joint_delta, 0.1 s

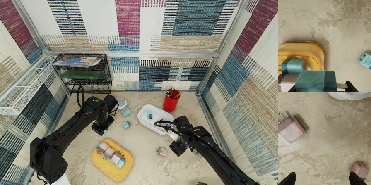R joints 16 71 55 -62 3 -24, 230 -250 113, 20 0 -98, 63 -77 13, 74. L joints -28 103 98 -83 -8 -86, 311 167 163, 8 11 -99, 85 -53 1, 60. Camera -44 -18 840, 69 -2 -73, -2 -100 1

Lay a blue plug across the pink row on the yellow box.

R395519480492485455501 L466462471473495475459
